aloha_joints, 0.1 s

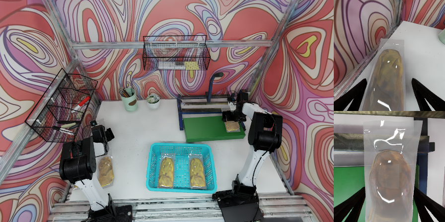R joints -18 112 80 -36 -5 -12, 432 -433 68, 39 -5 -92, -11 -99 1, 92. L joints 7 106 43 29 -13 -8, 441 400 49, 76 33 -57, 39 -92 0, 92. Camera -142 52 880, 65 -8 -75, -13 -99 -1
[0.124, 1.850, 0.743, 0.503, -0.224, -0.140, 1.00, -0.313, 1.954, 1.399, -0.625, -0.095, -0.208, 0.99]

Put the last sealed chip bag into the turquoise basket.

[0.124, 1.850, 0.743, 0.503, -0.224, -0.140, 1.00, -0.318, 1.954, 1.372, -0.621, -0.087, -0.189, 1.00]
